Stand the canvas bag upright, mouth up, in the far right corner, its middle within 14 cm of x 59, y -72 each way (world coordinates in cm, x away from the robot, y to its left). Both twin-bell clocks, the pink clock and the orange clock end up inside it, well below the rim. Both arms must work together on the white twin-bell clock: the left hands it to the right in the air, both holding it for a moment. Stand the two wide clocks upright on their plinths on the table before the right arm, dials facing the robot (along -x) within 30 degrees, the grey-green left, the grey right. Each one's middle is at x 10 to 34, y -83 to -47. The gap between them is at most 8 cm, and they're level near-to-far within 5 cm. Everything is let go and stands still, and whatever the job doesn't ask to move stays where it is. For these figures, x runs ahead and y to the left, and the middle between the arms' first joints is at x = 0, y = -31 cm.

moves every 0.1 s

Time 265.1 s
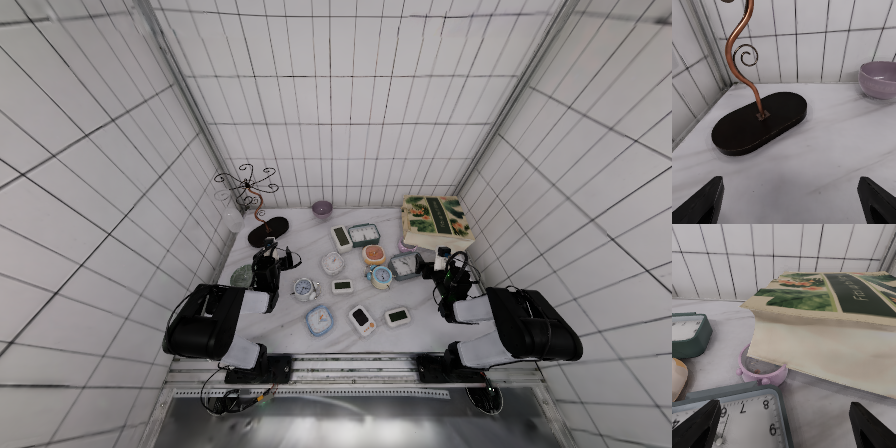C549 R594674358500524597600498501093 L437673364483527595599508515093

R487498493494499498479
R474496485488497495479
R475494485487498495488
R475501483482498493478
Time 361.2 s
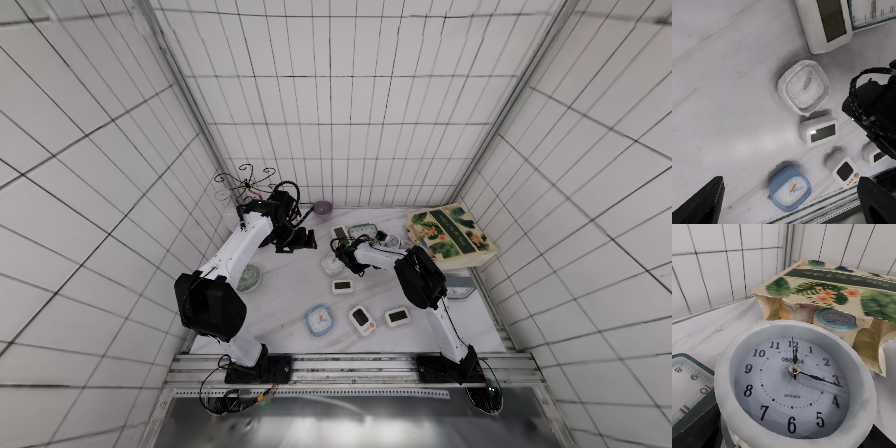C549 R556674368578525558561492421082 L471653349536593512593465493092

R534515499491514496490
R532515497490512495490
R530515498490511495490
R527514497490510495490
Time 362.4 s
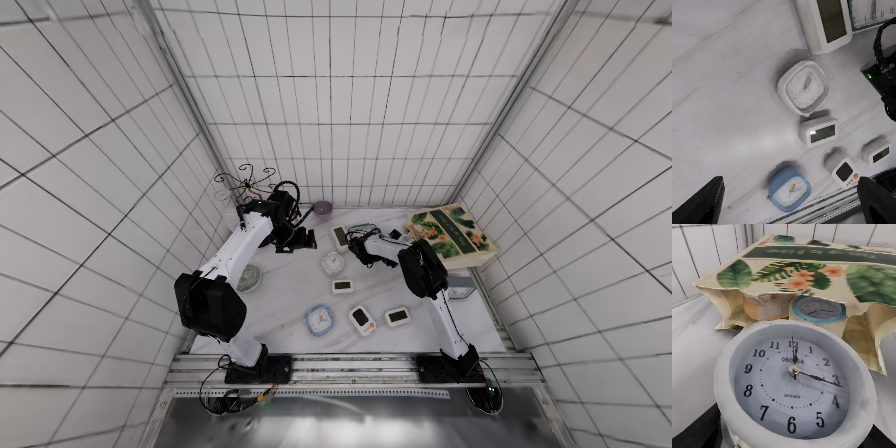C549 R570682370585531543547494412082 L471652349536593512593465493092

R510510494491500491490
R508506494492500492490
R508506494491500492490
R508506494491500492490
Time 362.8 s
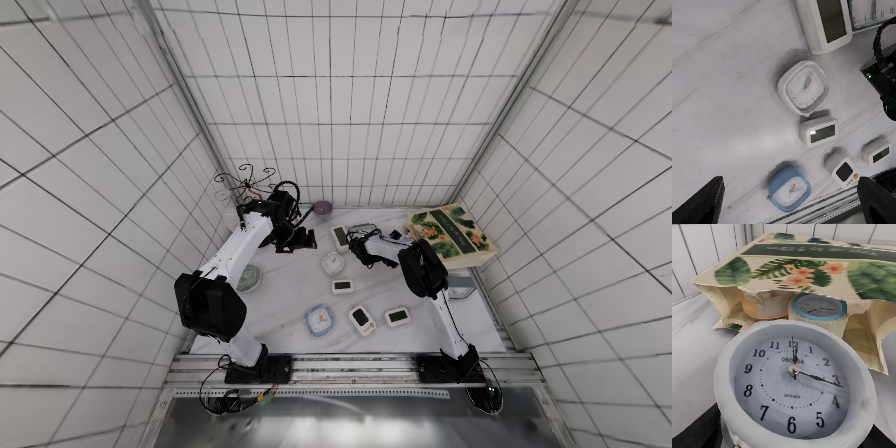C549 R570682370585532543547494412082 L471652349536593512593465493092

R508506494491500491490
R508506494492500492490
R507504494493500493490
R504498496495499494490
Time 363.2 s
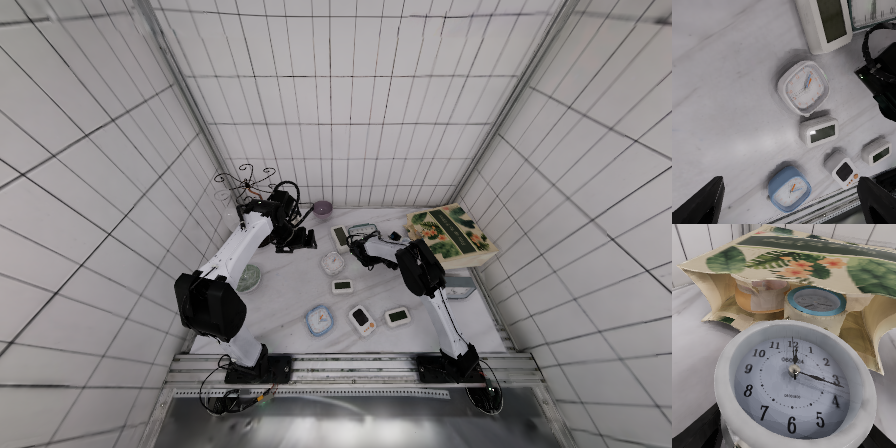C549 R572685369586531540546487412082 L471652349536593512593465493092

R502494498497499496490
R501495499499499497490
R500496500
R499497501
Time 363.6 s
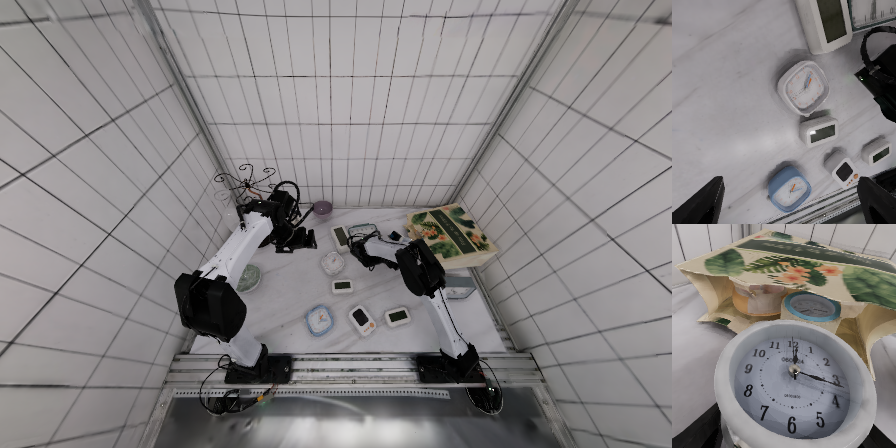C549 R573684368587529540546483413082 L471652349536593512593465493092

hold
hold
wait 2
R508504503499503503490
R518509505498505505490
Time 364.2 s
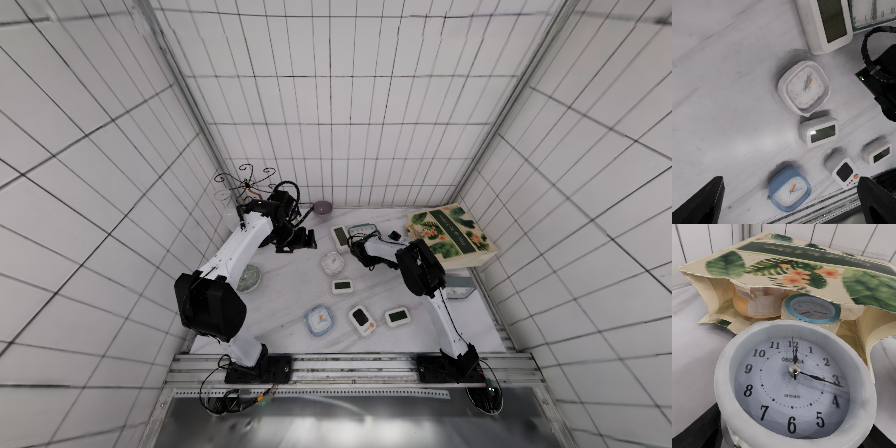C549 R573684369587528540546483413082 L471653349535593513594465493092

R528510506498507505490
R534510506499509506490
R535508504499509505490
R532505504500508504490
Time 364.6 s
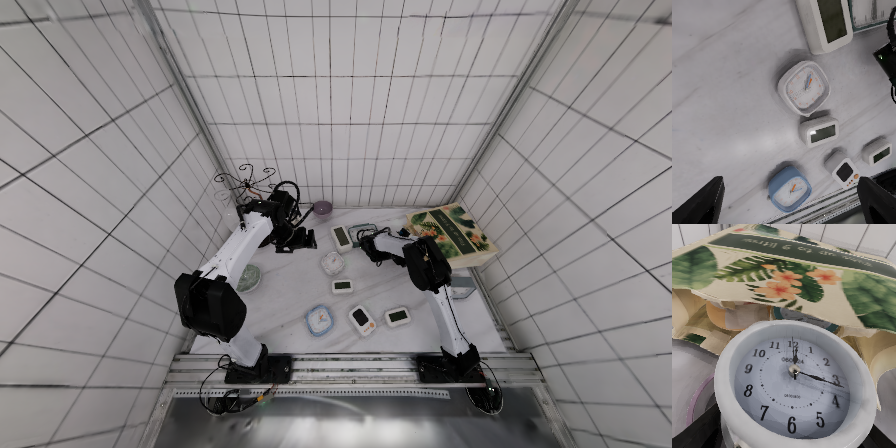C549 R583685371590529533539481410082 L471653349535593513594465493092

R532504504501508504490
R533505503501508504490
R534507502501508504490
R534507502502508504490
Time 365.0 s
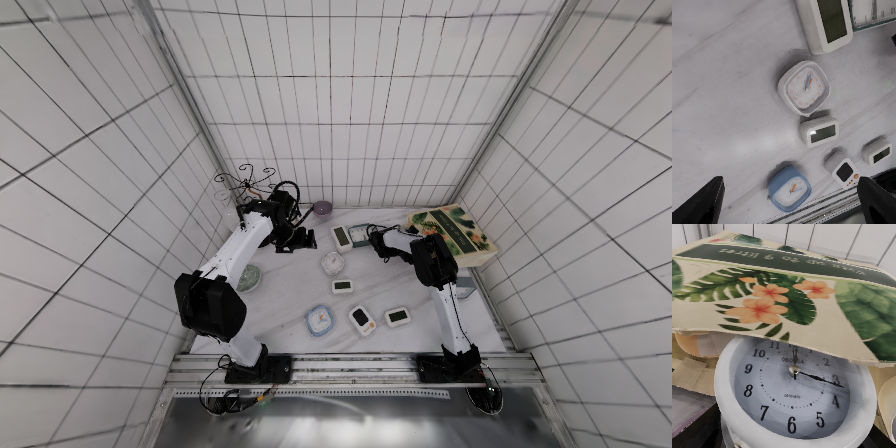C549 R594685374593526526531482407082 L471653349535593513594465493092

R522507500501505505490
R521508499500504505490
R522509498499504504490
R526509499499505504490
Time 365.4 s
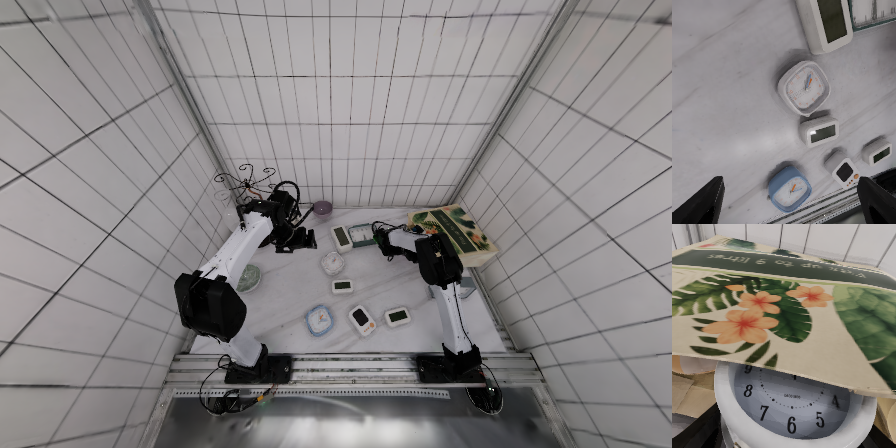C549 R598685375593526525530483406082 L471653349535593513594465493092

R523509498499505504490
R518509497499504504490
R514510497498503504490
R513510497497503504490
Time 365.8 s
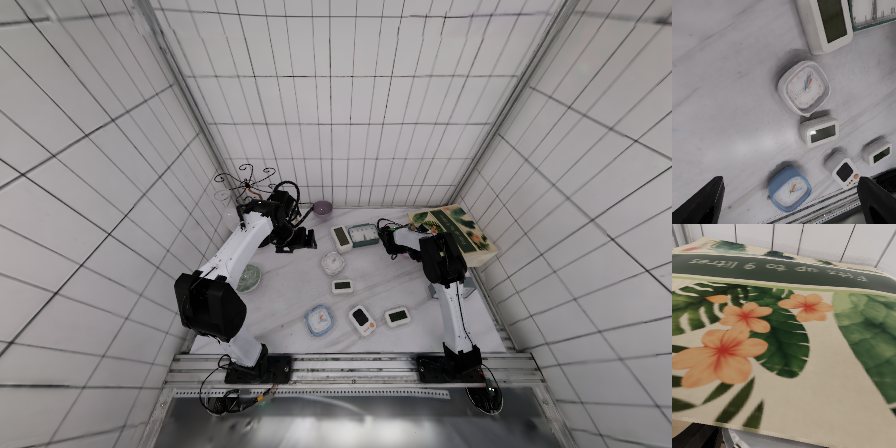C549 R603685376594525522526485405082 L471653349535593513594465493092

R515510497497503503490
R516510496497503503490
R516510496497503503490
R514510496497502503490
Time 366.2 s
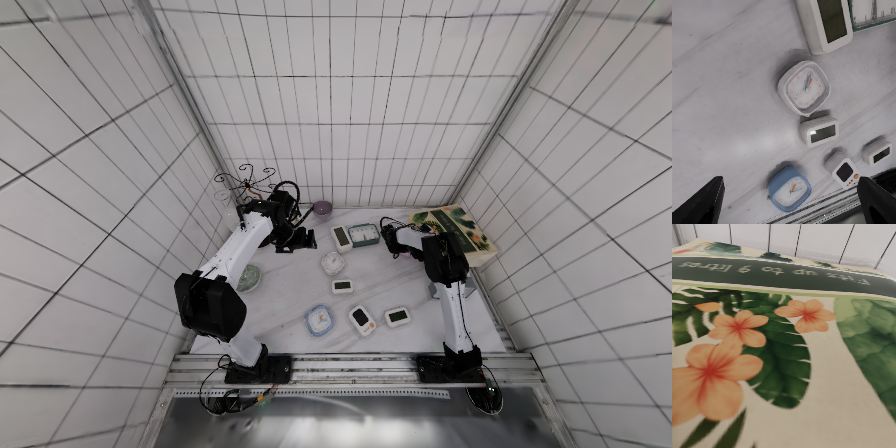C549 R606685376595525520525485404082 L471653349535593513594465493092

R511510495497502503490
R509510494496501504490
R507510494496501504514
R507510494496501504512
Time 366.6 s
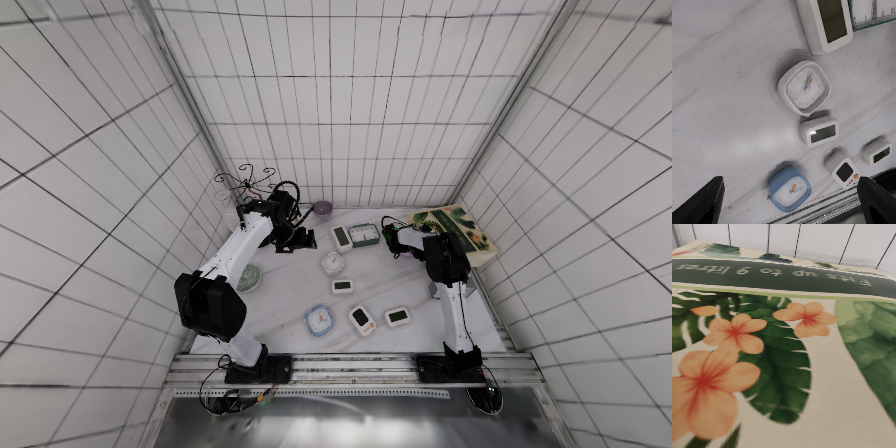C549 R608685377595524520524486404087 L471653349535593513594465493092

R507510494496502504511
R504512494496501505500
R502511494496501505500
R502511494496501504500
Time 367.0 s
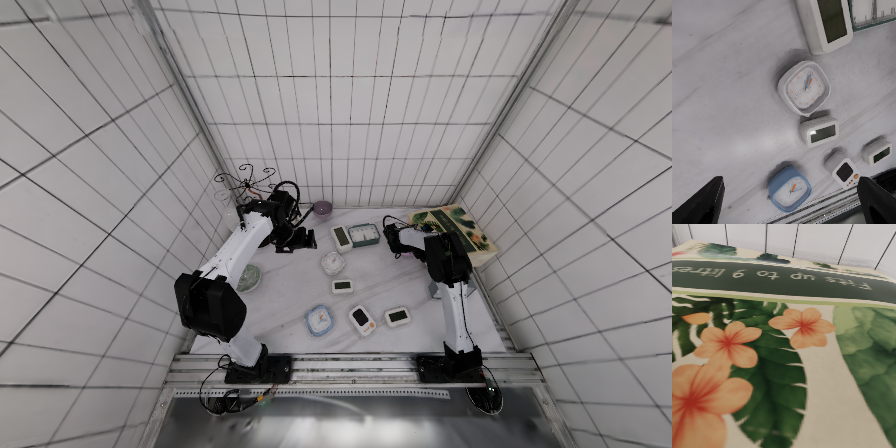C549 R609685376595525520524486404093 L471653349535593513594465493092

R502510495496501504500
R501509495496501503500
R501508496496500502500
R500508496496500501500
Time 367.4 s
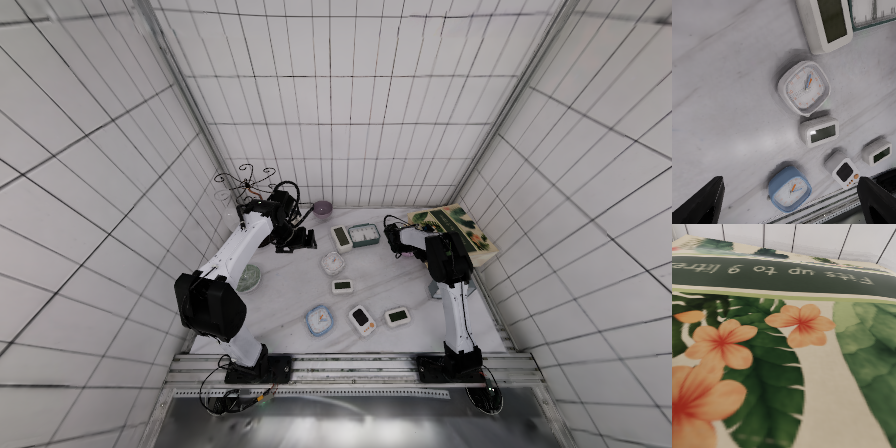C549 R609685376594527519523487404093 L471653349535593513594465493092

R500507496495500501500
R500507496495500501500
R500507496495500500500
R500507496496500500500
R488501494495498501500
R476495491495496502500
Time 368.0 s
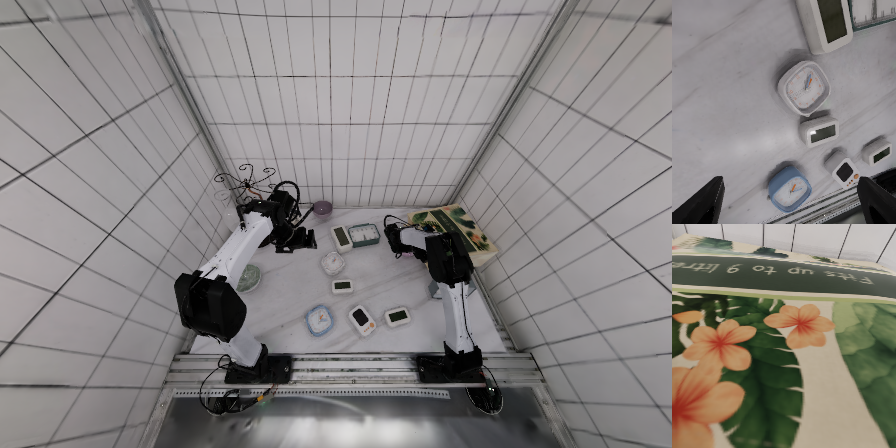C549 R609685376594527519523487404093 L471653349535593513594465493092

R462494489495494502500
R451492490496493503500
R457492494498494502500
R457491496500493502500
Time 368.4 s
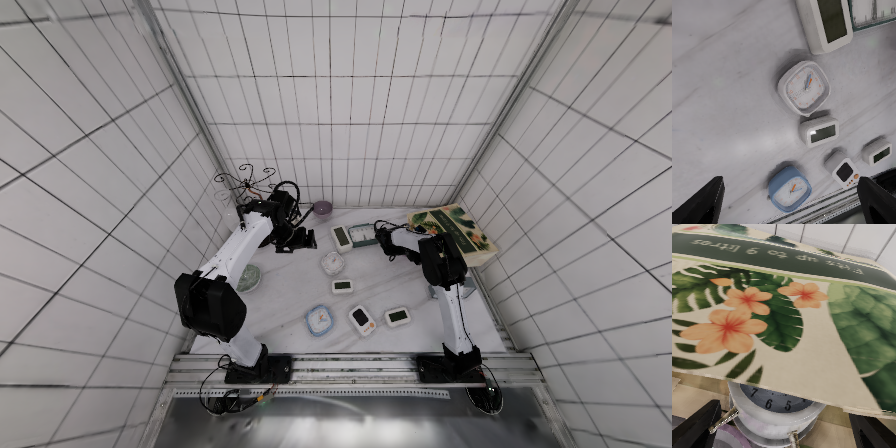C549 R598685372592532523530479407093 L471653349535593513594465493092

R458490497504493502500
R458490499506492503500
R462482503508487505500
R467474506509483507500
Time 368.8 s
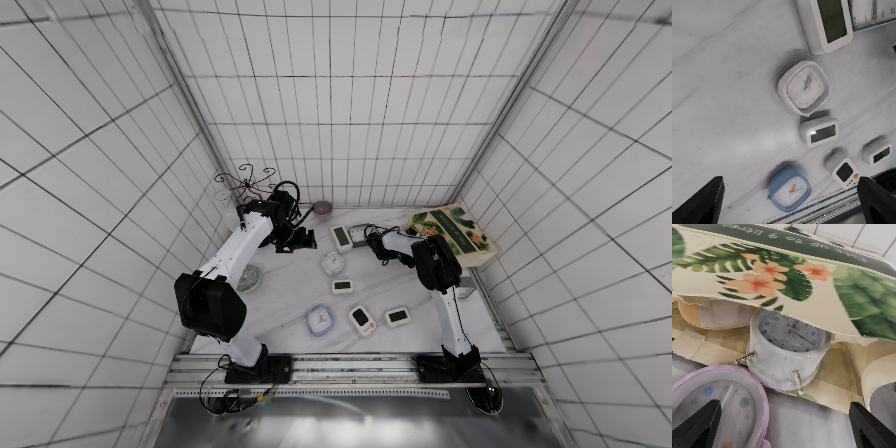C549 R589685368589535529539475411093 L471653349535593513594465493092

R475469509511480510500
R475467518513477512500
R473473523514476513500
R470478526513475513500
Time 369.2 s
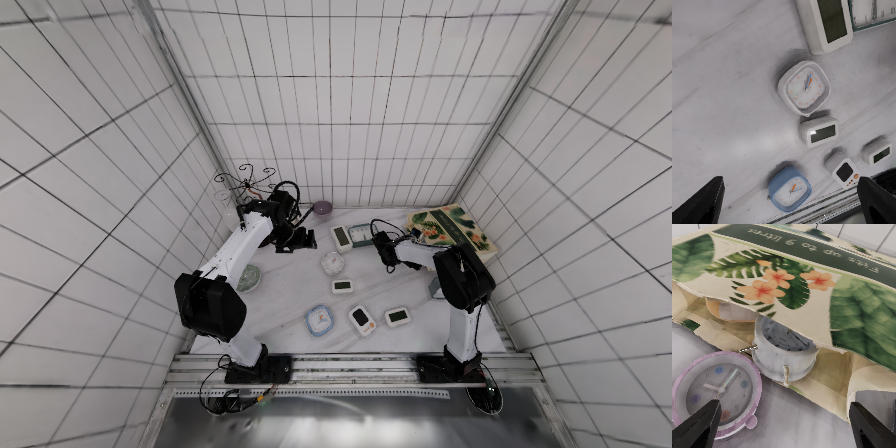C549 R587681366578544545557479421093 L471653349535593513594465493092

R469481527513474513500
R469480526513474513500
R471483526514478512500
R473485526515483511500
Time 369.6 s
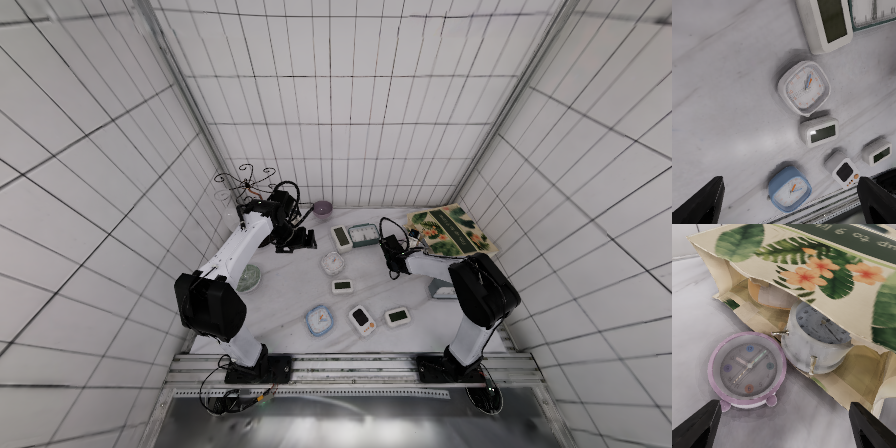C549 R583682367563551559574483435093 L471653349535593513594465493092

R477488524515487510500
R482487521514492509500
R485484519514496508500
R487482519515498507500
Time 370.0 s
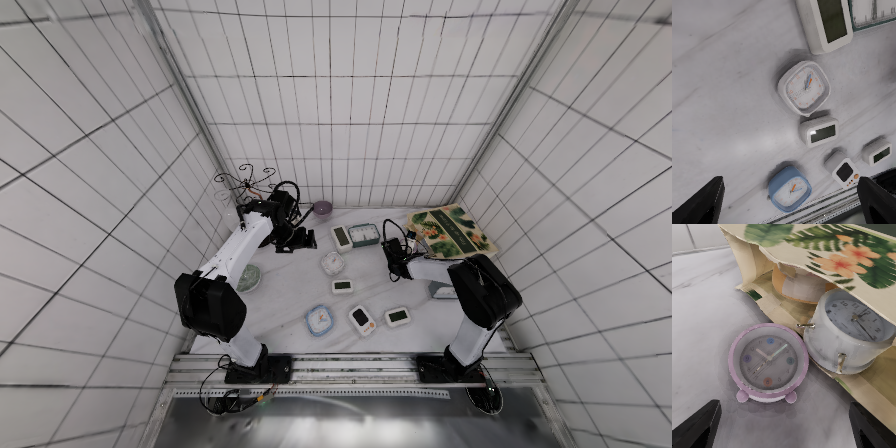C549 R580685369553553566582487445093 L471653349535593513594465493092

R489485516514500506500
R490489514513501506500
R491488514512501506500
R492488514511502505500
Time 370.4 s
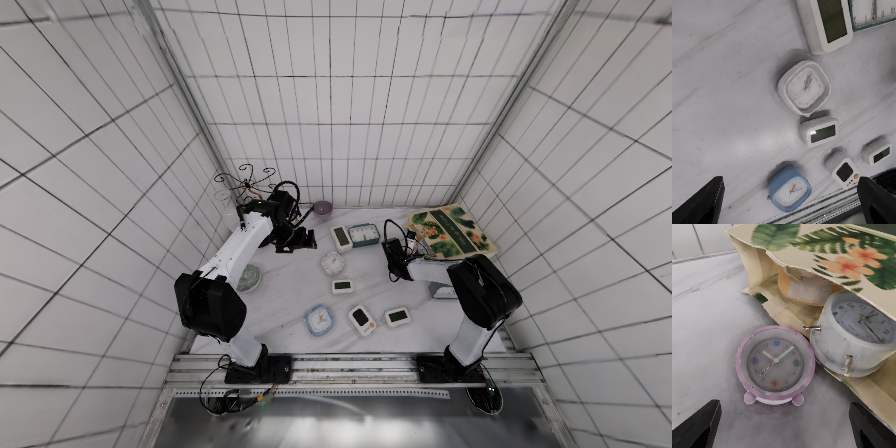C549 R579686370551552569583490446093 L471653349535593513594465493092

R492488512510502504500
R492488512510502504500
R492488512510502504500
R492488512510502504500
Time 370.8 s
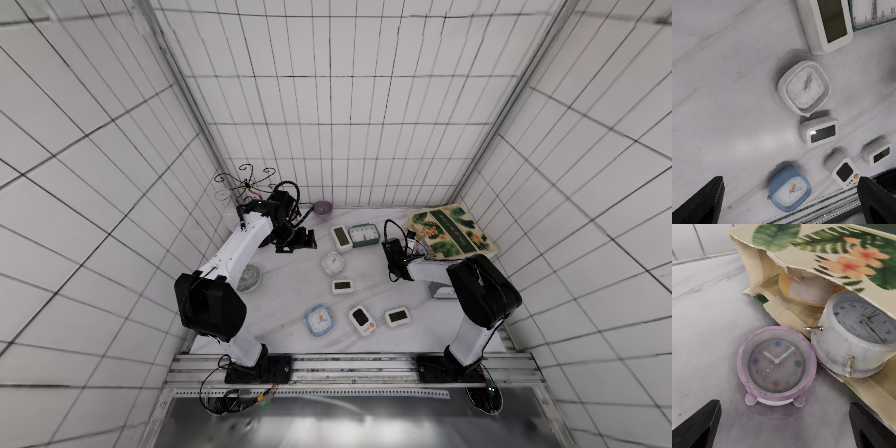C549 R579686370550552569583491446093 L471653349535593513594465493092

R493488511509502504500
R495488510508502503500
R497489508507502502500
R499492505505502501500
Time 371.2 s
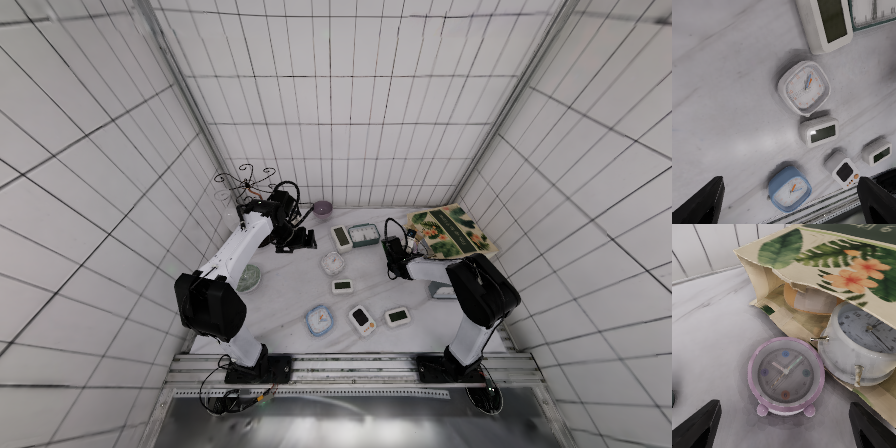C549 R578683373550549572583497444093 L471653349535593513594465493092

R500497502
hold
hold
hold
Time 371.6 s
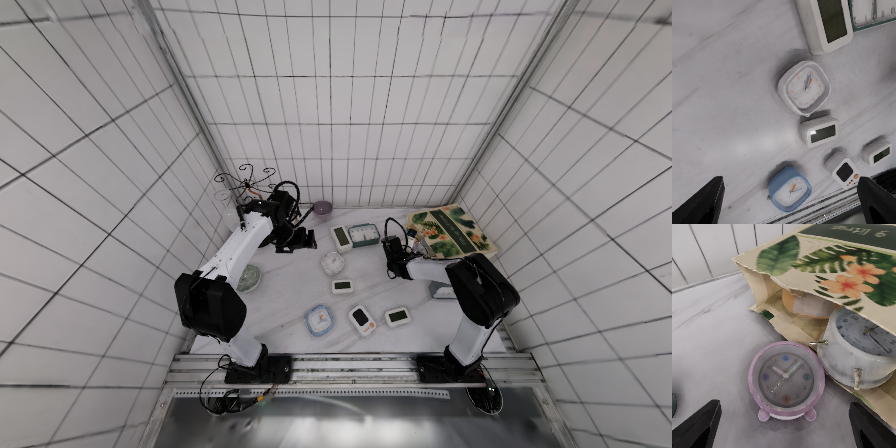C549 R578683373551547572582498443093 L471653349535593513594465493092

hold
R500503501500502499500
R501507503501504498500
R502510504502505498500
R504511504502506497500
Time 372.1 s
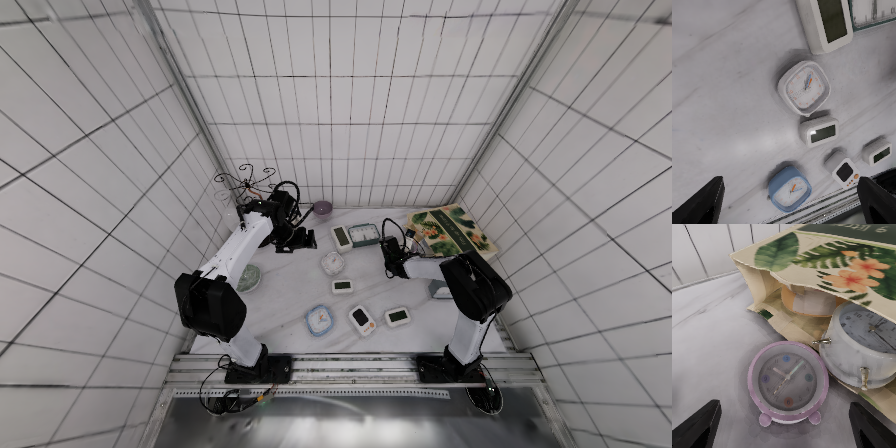C549 R578685374554546570580497440093 L471653349535593512594465493092

R504507503503506498500
R504505505504507498500
R504505505504507498500
R505508505504507497500
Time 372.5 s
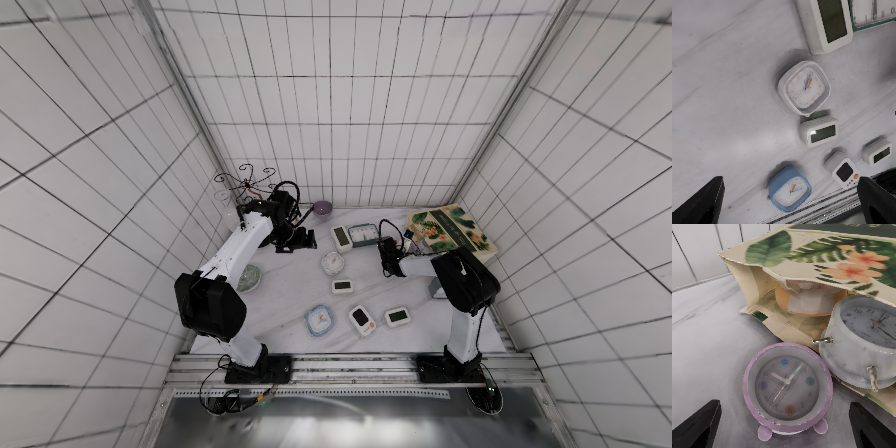C549 R579688376560543568576497435093 L471653349535593512594465493092

R505509504504507497500
R505507502503507497500
R505506503503506498500
R505506503503506498500
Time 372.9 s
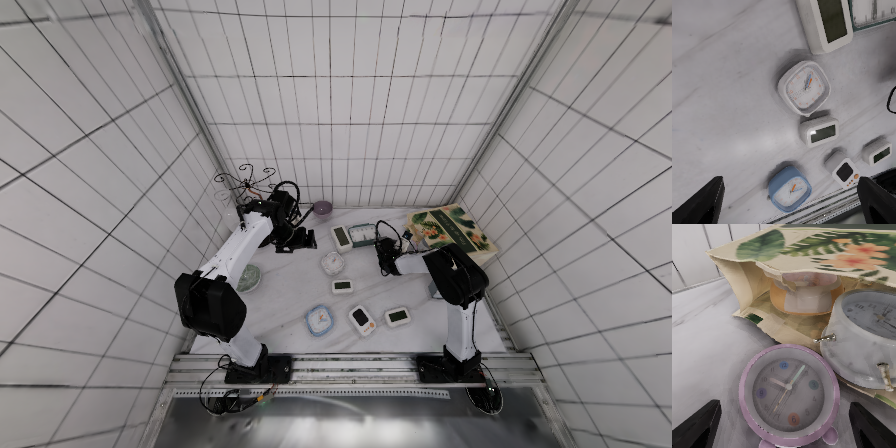C549 R580690378565539566572498431093 L471653349535593512594465493092

R506509503502506497500
R507511503502507497500
R507509502502506497500
R509507501501504498500
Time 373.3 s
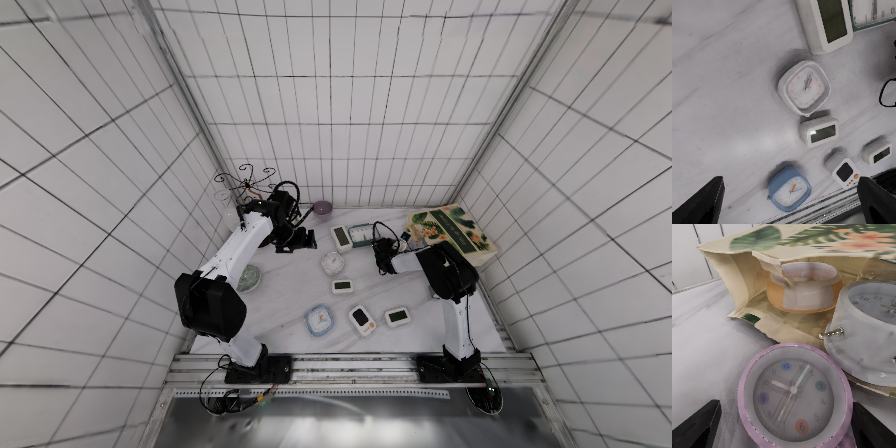C549 R581693380568536563568498427093 L471653349535593512594465493092

R510507501500503499500
R510507502
R509508503
R511509503
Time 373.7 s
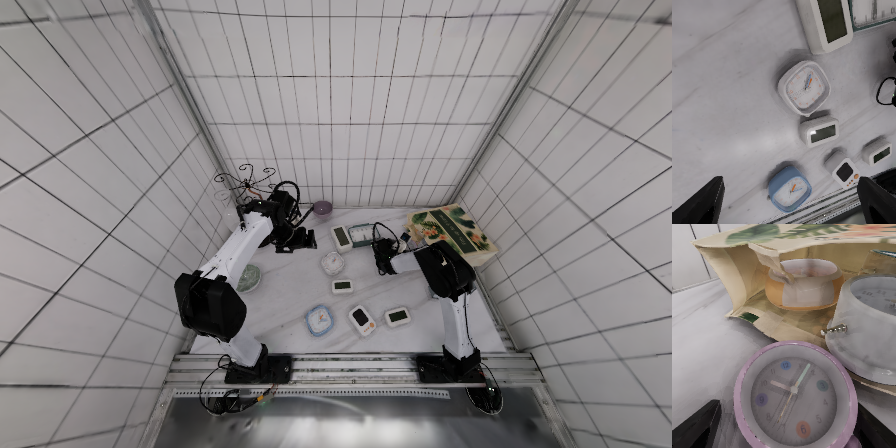C549 R581695380569535563568499426093 L471653349535593512594465493092

R511508504
R509506502
R506505501
R505504500
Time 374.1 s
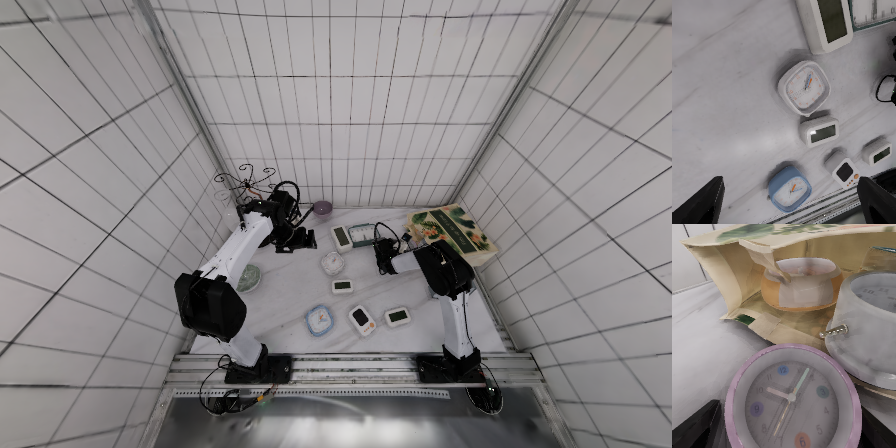C549 R583696381570534563567501426093 L471653349535593512594465493092

R504504500497499498500
R505505500497499498460
R505505499497499498460
R505505499497500499460
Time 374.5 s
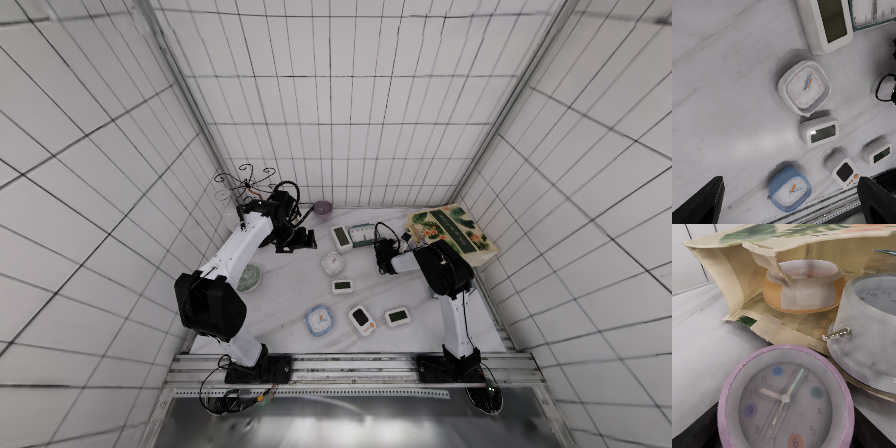C549 R583696382570534563567500426082 L471653349535593512594465493092

R504505498497500499460
R503505497497500500460
R501505497
R501505497
R501505497
R501504497
R501504497
R501504498
R501504498
R501504498
R501504498
R495484493
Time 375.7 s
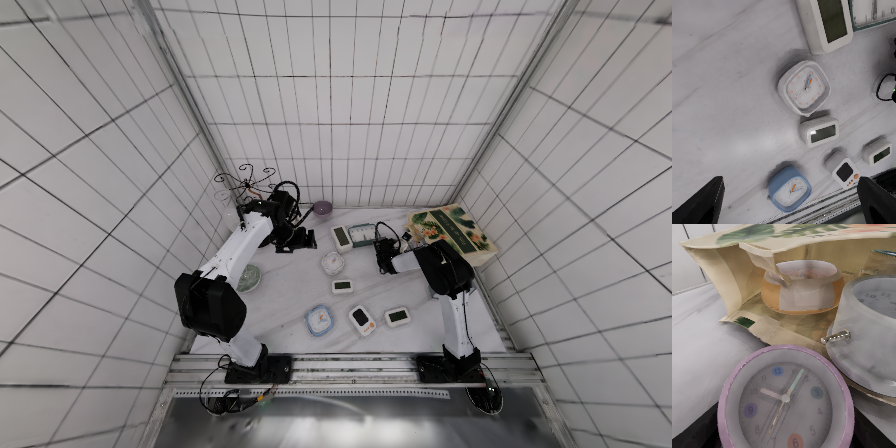C549 R583696382570534563567500426082 L471653349535593512594465493092

R489465487
R481454494497503498490
R475444505499508496490
R471447519502514495490
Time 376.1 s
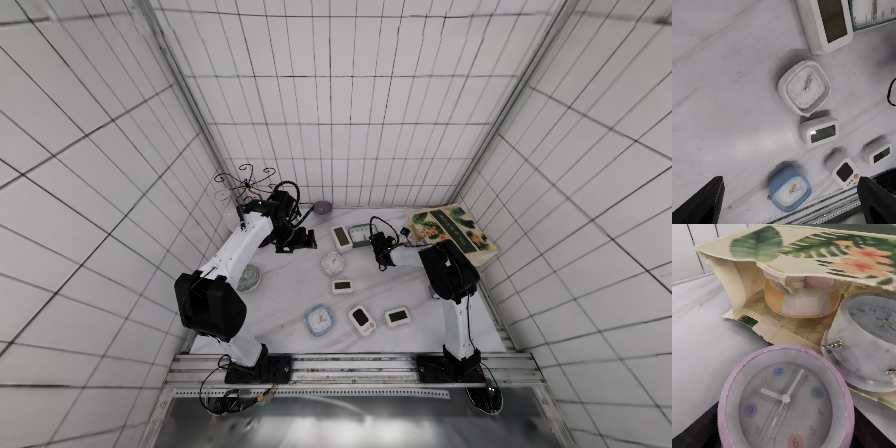C549 R579687382571540558565493424082 L471653349535593512594465493092

R476458517503517492490
R490480503499516490490
R500494489494517487490
R503491486495518486490
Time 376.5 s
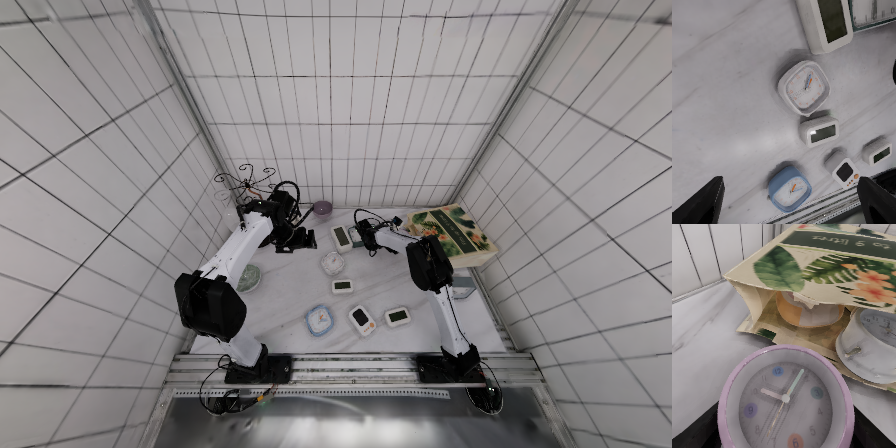C549 R574685387579541545554488417082 L471653349535593512594465493092

R504486492500513488490
R507484490503507489490
R509484489503502490490
R506488497504499493490
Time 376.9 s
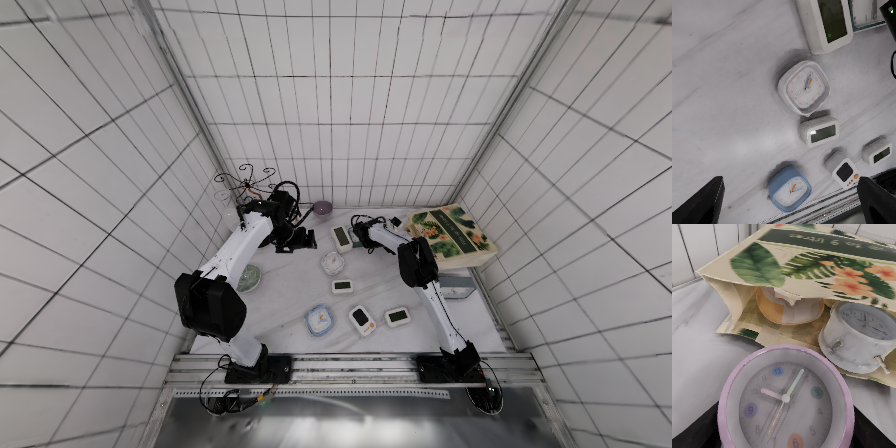C549 R575686385586537534542482411082 L471653349535593512594465493092

R504492501504498494490
R503495502503498495490
R504497503502498496490
R503498503501498496490
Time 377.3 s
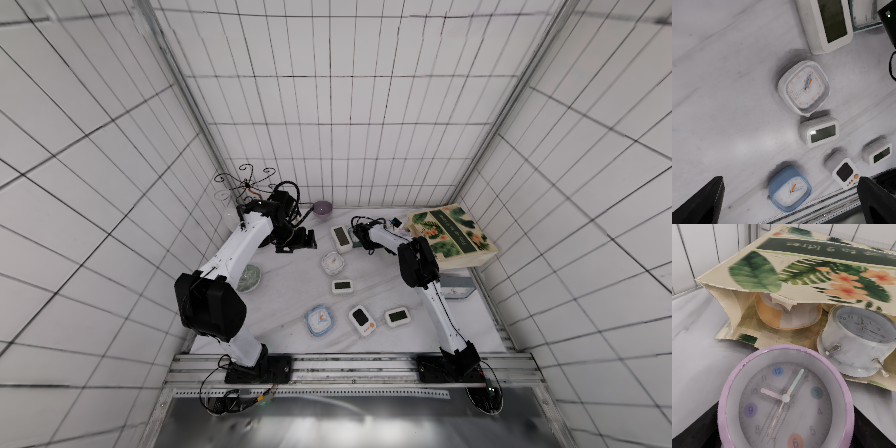C549 R576685385587534535542485411082 L471653349535593512594465493092

R503498502501498497490
R503497502500498497490
R503498502500498497490
R502497502499498497490
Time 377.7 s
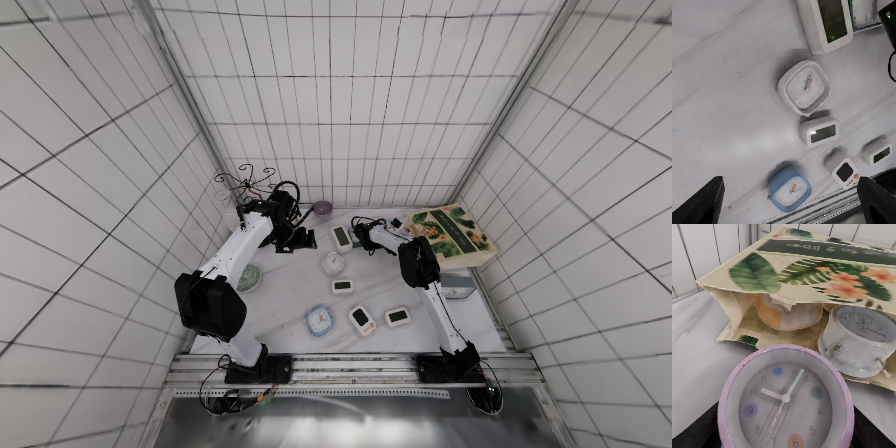C549 R576685385587533536542486411082 L471653349535593512594465493092

R502497502498499497490
R502497502498499497490
R502497502498499497490
R502497502498499497490
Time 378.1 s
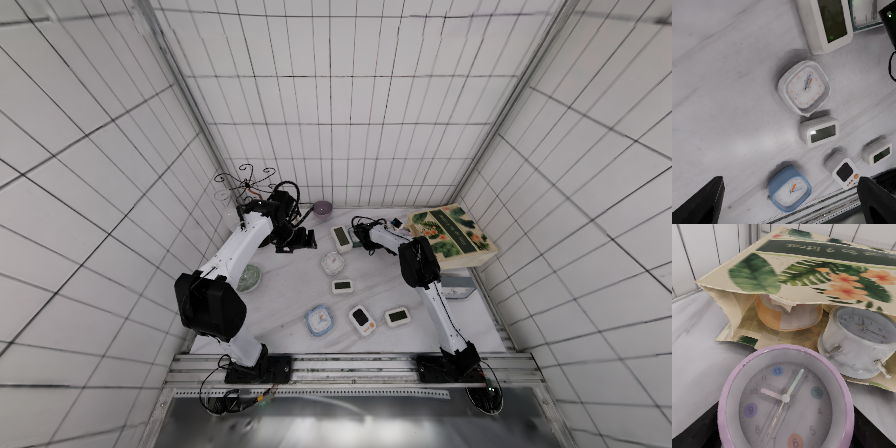C549 R576685385587533536542486411082 L471653349535593512594465493092

R501497502499499497490
R501498501
R501498501
hold
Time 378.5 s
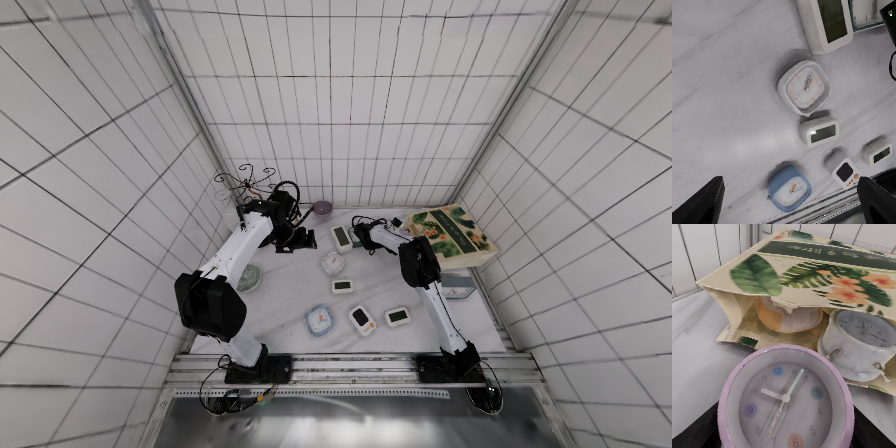C549 R576685386587533536543484411082 L471653349535593512594465493092

hold
hold
hold
R498497502503499500490
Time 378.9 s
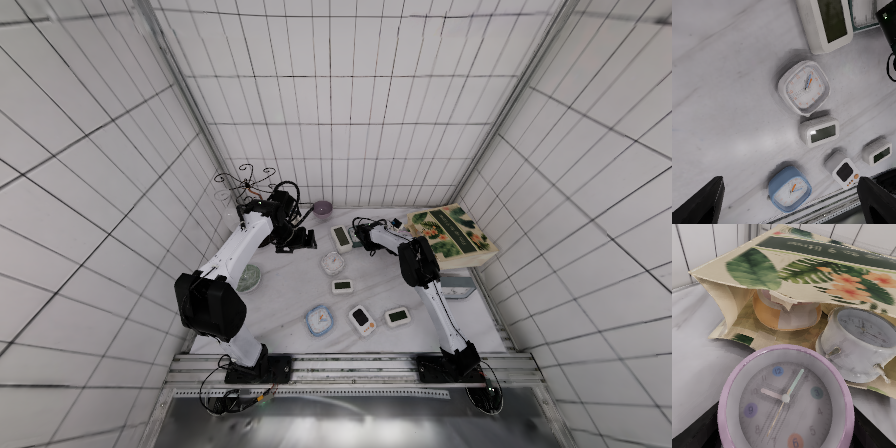C549 R577687385588532535542480412082 L471653349535593512594465493092

R496493502504499501490
R496492502504499501490
R496491503505499501490
R497491503504500501490
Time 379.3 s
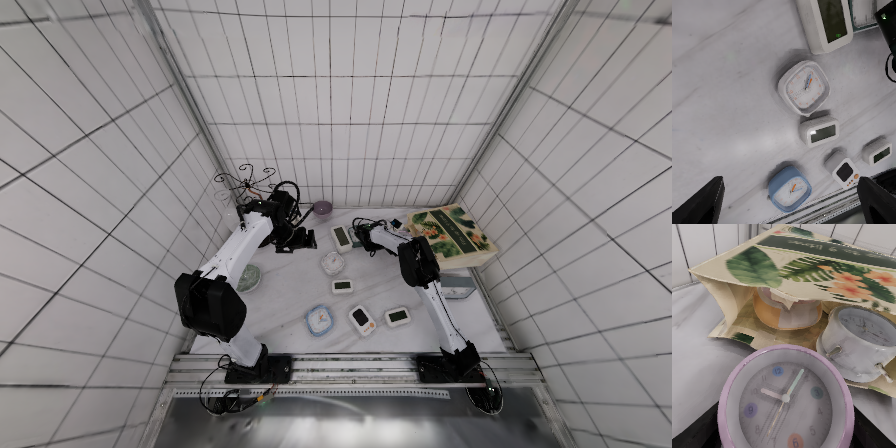C549 R578687385588532535542480412082 L471653349535593512594465493092

R498491502504500501490
R499491502503500501490
R499492502503500501490
R499492502503500501490
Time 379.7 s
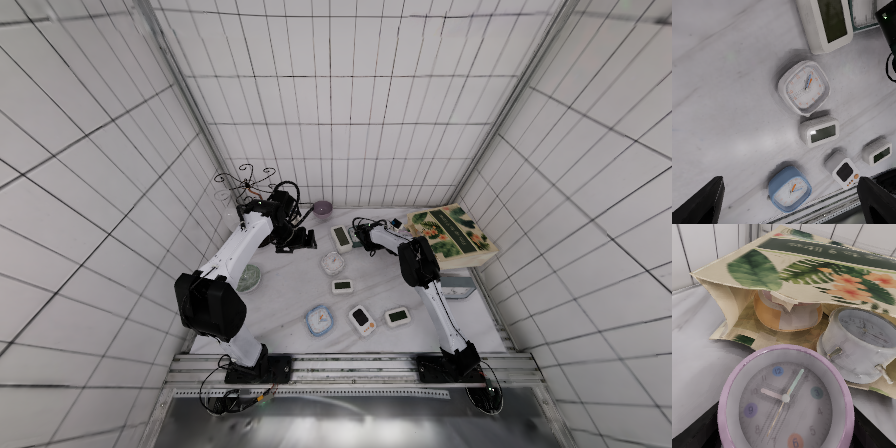C549 R578687385588531535542481412082 L471653349535593512594465493092

R499493501
R500496501
hold
hold
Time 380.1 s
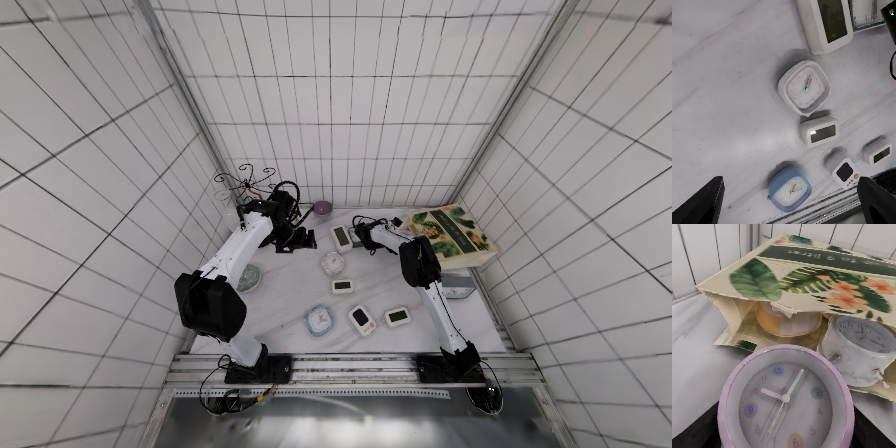C549 R577684386588531536543483411082 L471653349535593512594465493092

R500502499
R500502499
R512503503500503499490
R525503507500505498490
R533504511500507497490
R541505514501509496490
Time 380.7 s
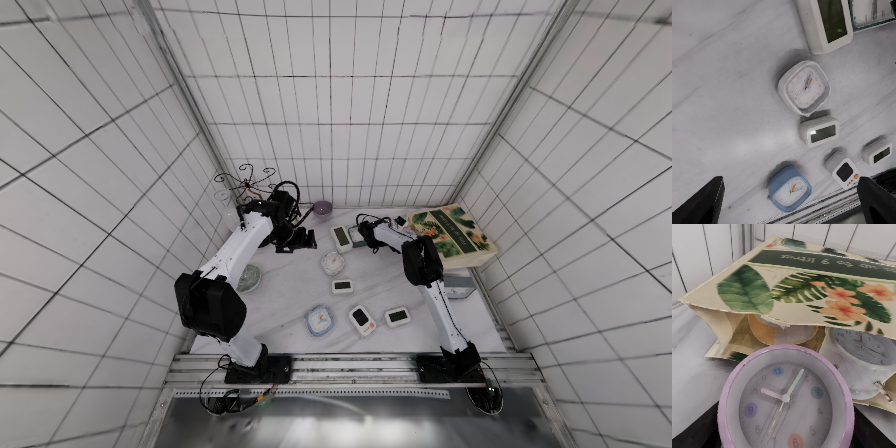C549 R581684387589530534540485410082 L471653349535593512594465493092

R540507515500508495490
R536514512497506493490
R532520510494504493490
R528521511494503494490
